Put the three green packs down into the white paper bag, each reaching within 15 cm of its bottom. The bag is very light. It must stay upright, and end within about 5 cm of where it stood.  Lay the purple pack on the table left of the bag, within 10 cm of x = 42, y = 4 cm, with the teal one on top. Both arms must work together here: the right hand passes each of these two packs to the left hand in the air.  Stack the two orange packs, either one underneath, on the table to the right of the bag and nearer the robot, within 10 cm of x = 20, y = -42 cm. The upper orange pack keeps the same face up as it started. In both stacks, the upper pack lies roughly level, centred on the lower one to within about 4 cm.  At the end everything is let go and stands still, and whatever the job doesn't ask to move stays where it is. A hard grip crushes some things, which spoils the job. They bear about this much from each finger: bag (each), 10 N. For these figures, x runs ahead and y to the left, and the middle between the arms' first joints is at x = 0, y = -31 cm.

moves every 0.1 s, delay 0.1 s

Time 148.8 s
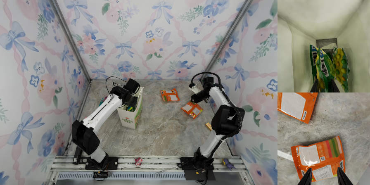C552 R612695386493595531589492546043 L488672365511589544594505467020

R502521477485497499500 L489529499494495505500
R501521477485499500500 L488528496492495506500
R500521477485500501500 L486527493491495507500
R500521478486501501500 L486527493490495507500
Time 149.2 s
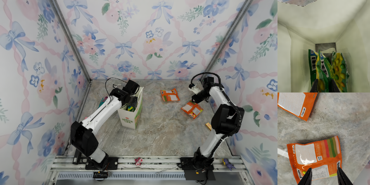C552 R613696386493595529586491550043 L489672367513587548594504467021

R500519479487501501500 L485527492490495508500
R500513483490501501500 L485527492490495508500
R499507486493501501500 L485527492490495508500
R499504491496501501500 L485527492490495508500
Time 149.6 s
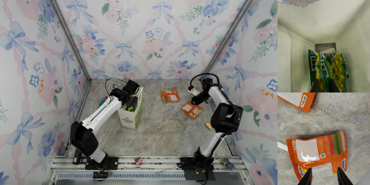C552 R613699383493597521586495550043 L489672367513587548594504467021

R499502495 L485527492490495508500
R499502497 L485527492490495508500
R499501498 L485527492490495508500
L485527492490495508500
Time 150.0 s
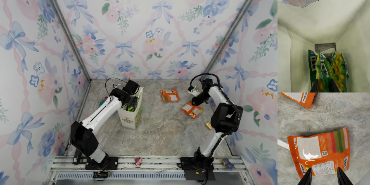C552 R613700381493598519586496550043 L489672367513587548594504467021

L485527492490495508500
L485527492490495508500
L485527492490495508500
L485527492490495508500
L485527492490495508500
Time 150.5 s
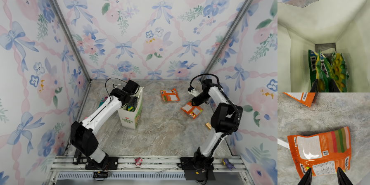C552 R613700381493598518587497550043 L489672367513587548594504467021

L485527492490495508500
L485527492490495508500
L485527492490495508500
R500503500497496498500 L490517496489495506500
R500508498493492497500 L496508500489496504500
R500511498491489495500 L496506499489496503520
R501514499489487495500 L495503497491496501520
R500512498490488495500 L490500493493495502512
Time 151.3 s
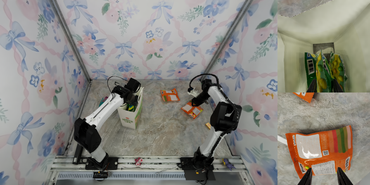C552 R614702380494599513585498553043 L491673368515589543594501466034

R499509498492488495500 L487498493494495504500
R498513498494491496500 L486488492495495505500
R498520500496493497500 L485480491495495505500
R498523501497495498500 L484463488495495505500
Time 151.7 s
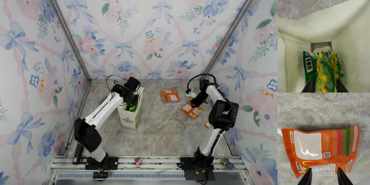C552 R614706380496600506580499560043 L492669368517589542594498466040

R498526501498496499500 L482453484495495505500
R498527502499497499500 L479441479503495503500
R498527504499497499500 L477437473509495501500
R498529505500497499500 L474432470517494500500
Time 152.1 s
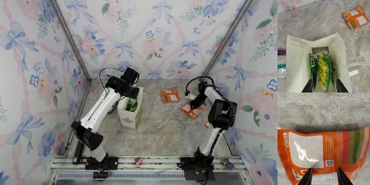C552 R614711379496600505580500560043 L492650367522585548594495466040

R498532505500497499500 L474419470524494498500
R498527504499497499500 L457420475528491497500
R498520504499497499500 L441428482527487498500
R497512502498497499479 L420449489525483499500
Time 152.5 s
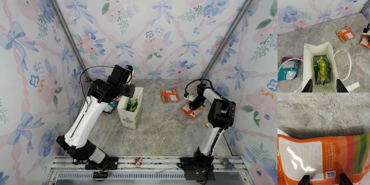C552 R614716379496600506580499560043 L487624358529567568594495465040

R497508501498497499479 L408467495522481500500
R496506500497497500488 L406497495510481503500
R497505500497497500500 L413512493500484504500
R497495499497497500500 L429525493493489505500
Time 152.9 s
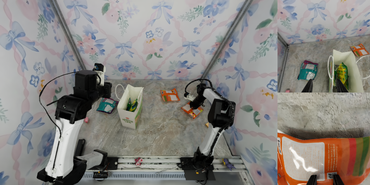C552 R614716380497600507580498561024 L452613353511549586599497489040

R497485499497497500500 L441535493489492504500
R497464498498497500500 L460534491489497503500
R497447498498497500500 L471528490491498502500
R497437499499497499500 L486517491494500501500
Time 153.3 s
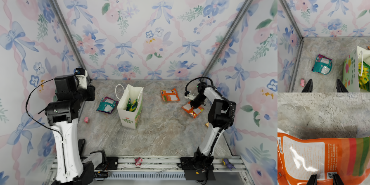C552 R614711380497600505580500561024 L435620353502555584600499499040

R497434497499497499500 L494512492495500501500
R496454492498497500500 L498509494495500501500
R495474488496497500500 L496510495495499501500
R495490488495497500500 L495510495495498500500
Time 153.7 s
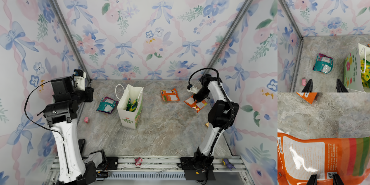C552 R615695382497600506580499561024 L434621352504555583600500496040

R496492492497497500500 L494511495495497500500
R497491497500497499500 L495510496495497500500
R497491500501497499500 L496508497496497500500
R498491501501497499500 L496505498497498501500
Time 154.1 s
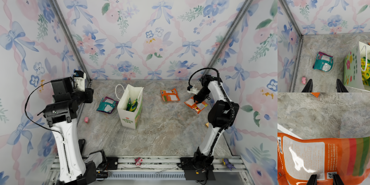C552 R614695380496600503579501561024 L434623351503557582600499496040

R498492501 L497502499
R500495501 L498501500
L498500501
L499499501
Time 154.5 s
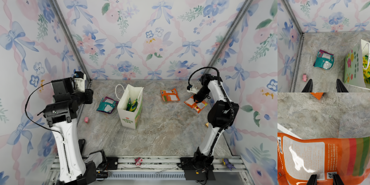C552 R613693380497600503578501563024 L433624350502559581600500498040

L500498501
L500498501
L500498501
L500497500
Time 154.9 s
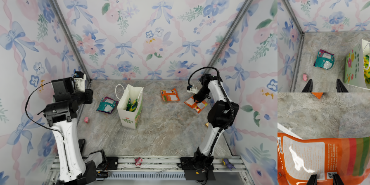C552 R614693380497600503578500563024 L433625350502560580600500498040

L500497500
L500497500
L501497500
L501497500
L501498500
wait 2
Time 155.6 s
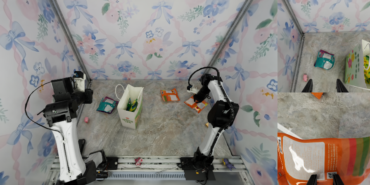C552 R614693380497600503578500563024 L433624350501559581600500498040

hold
R488500491500503500500
R475500482500506500500
R453502465499510500500
R439504456499514500500
R431507451498518500500
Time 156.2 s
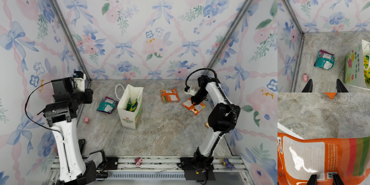C552 R601691370498600503580500560024 L433624350501559581600500498040

R430509452499521500500
R431511452498524499500
R432512451498526499500
R432512450497527499500
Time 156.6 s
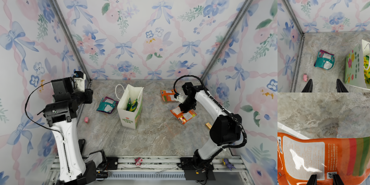C552 R579691355499600502586500552024 L433624350501559581600500498040

R433513450497528499500
R438520452497529499500
R443527455496529499500
R463536470497524498500
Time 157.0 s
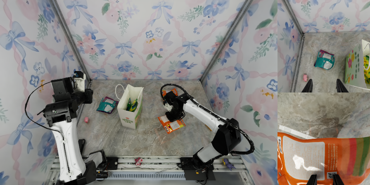C552 R555693338500600501593500537024 L433624350501559581600500498040

R479540485498519499500
R492546497499514499500
R497550501499509499500
R498548503499506498500
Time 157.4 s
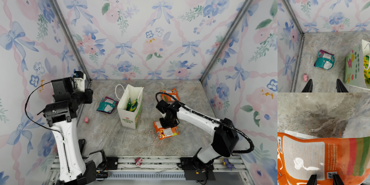C552 R548703331499600501597500522024 L433624350501559581600500498040

R498545503499504499500
R498537503
R499531502
R500524501
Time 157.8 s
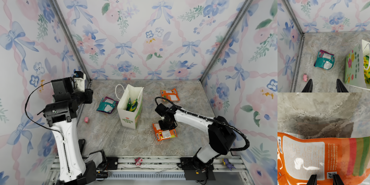C552 R548710331499600501598501521024 L433624350501559581600500498040

R501520500498501498500
R503518498497501497500
R504517497496501497500
R504517496496501496500
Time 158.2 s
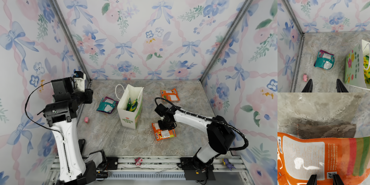C552 R547712332498600503598502521024 L433624350501559581600500498040

R504517496496501496500
R504514496497501497500
R503508497
R502502499
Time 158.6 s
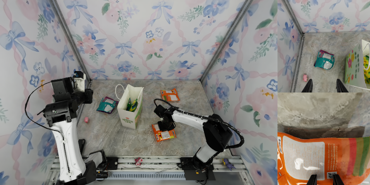C552 R547715332500600500598500520024 L433624350501559581600500498040

R501502499
R501502499
R501501499
hold
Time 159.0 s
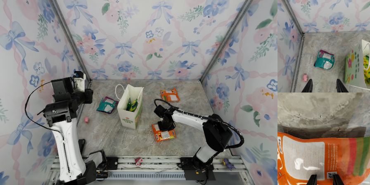C552 R547716332500600500598500520024 L433624350501559581600500498040

hold
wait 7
R501499499500500499520
R501497499500500499520
R501484500500500500511
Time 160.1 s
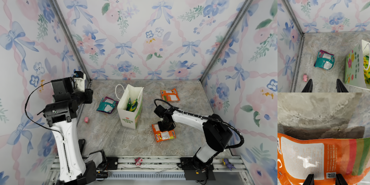C552 R548716332501600500598499519037 L433624350501559581600500498040

R500470499
R503452512
R506438524502500502500
R513451549505501503500
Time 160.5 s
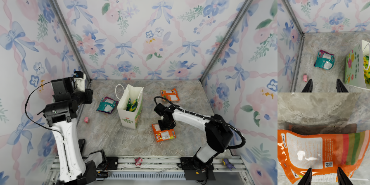C552 R548709333502600499598499518043 L433624350501559581600500498040

R521470563506501502500
R526490571505500501500
R524499576505498500500
R520497580507496502500
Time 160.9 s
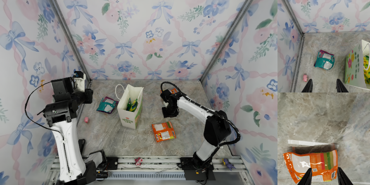C552 R555700353499600504599500511043 L433624350501559581600500498040

R517493583509496503500
R517491584510496504500
R518492583510497504500
R519493582509497503500
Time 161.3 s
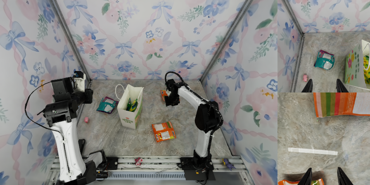C552 R563701380498599511600501508043 L433624350501559581600500498040

R519494580508498503500
R516494571510497504500
R514494560511497504500
R509494541510497504500
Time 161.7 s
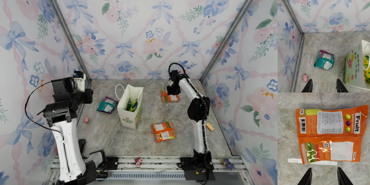C552 R570702407497598521600502506043 L433624350501559581600500498040

R505492533511497504500
R499492520509497503500
R496490516508497503500
R495491514507497503500
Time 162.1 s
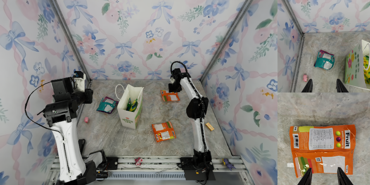C552 R573703414496597526600503506043 L433624350501559581600500498040

R495491512506497503500
R496491511506497503500
R496491511506497502500
R497492510505498502500
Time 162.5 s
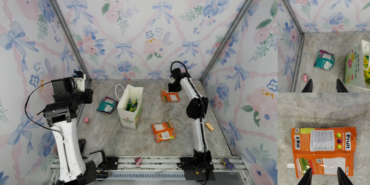C552 R573703415494596528600504508043 L433624350501559581600500498040

R498493507504499501500
R499494505503499501500
R500496503
R500497501
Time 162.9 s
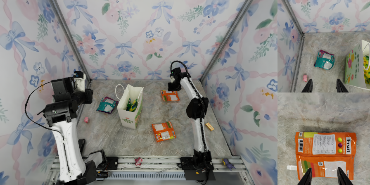C552 R572702417493595530599505509043 L433624350501559581600500498040

R500498501
R500498500
hold
hold
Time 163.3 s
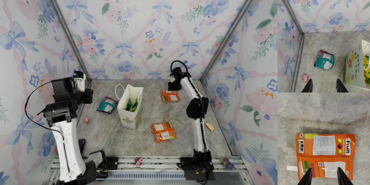C552 R572701417492595531599505509043 L433624350501559581600500498040

hold
R499512500498500499500
R498523500496500498500
R498531501495500498500
R498536501494500498500
R499531501496500498500
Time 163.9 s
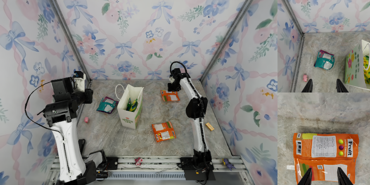C552 R572706417493596528599505509043 L433624350501559581600500498040

R499524501497500498500
R500521502
R500526500
R500536499
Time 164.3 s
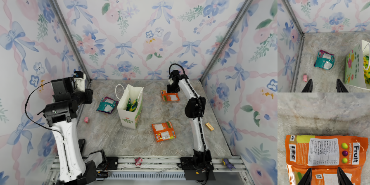C552 R572711418493596527599505509043 L433624350501559581600500498040

R500541498
R500531498
R500522498
R500522495497500499500
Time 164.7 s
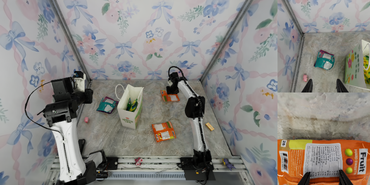C552 R572716419493596528599504509043 L433624350501559581600500498040

R500523492495500499500
R501518490495500499478
R500513490495500499478
R499511489494499499489
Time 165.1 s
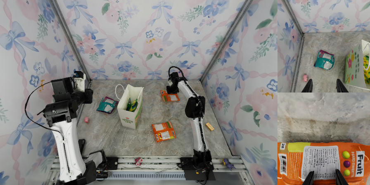C552 R572716421493595530600504509029 L433624350501559581600500498040

R500509487493500498500
R500499489494500498500
R500491490494500498500
R500470493499500499500
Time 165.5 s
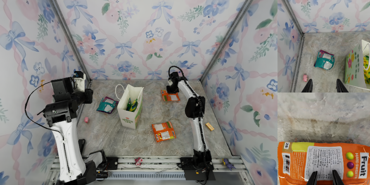C552 R572715420493595529599504509024 L433624350501559581600500498040

R500450495505500500500
R500440494508500501500
R499428495511500501500
R499435497511500501500
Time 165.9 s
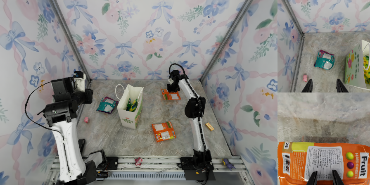C552 R572706419493595531599504509024 L433624350501559581600500498040

R499451498509500501500
R499469498506500500500
R499480498504500500500
R499482498503500500500
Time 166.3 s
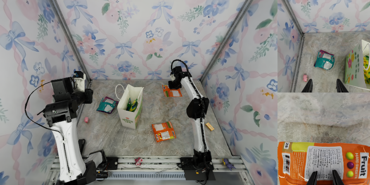C552 R572698420492593536599505509024 L433624350501559581600500498040

R499482498503500500500
R499481498503500500500
R499483499503500500500
R499488499
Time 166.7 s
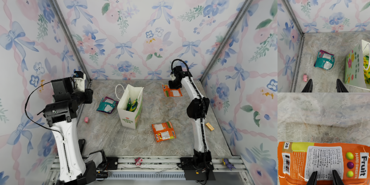C552 R572696419492593537599505509024 L433624350501559581600500498040

R499495500
hold
R499504500
R499504501
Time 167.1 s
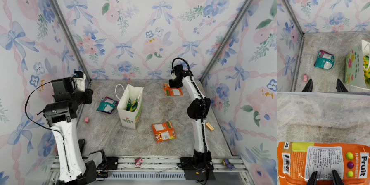C552 R572693419492592538599505510024 L433624350501559581600500498040

R500503501
R500503501
R500503501
R500503501
R500503501
R500503501
R500503501
R500504501
R500504501
R500505500
R500505500
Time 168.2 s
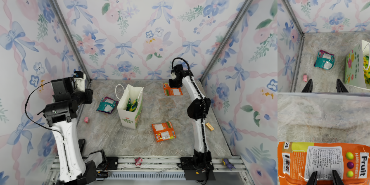C552 R572692419492592539599504510024 L433624350501559581600500498040

R500505500
R496505486
R493505472497499499500
R486501448496499499500
R479481439502498500500
R475469432506498501500
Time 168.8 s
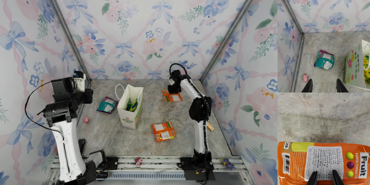C552 R569702403495597525599502512024 L433624350501559581600500498040

R475468431507498501500
R476477431504499501500
R479489428501500500500
R480496424498501499500
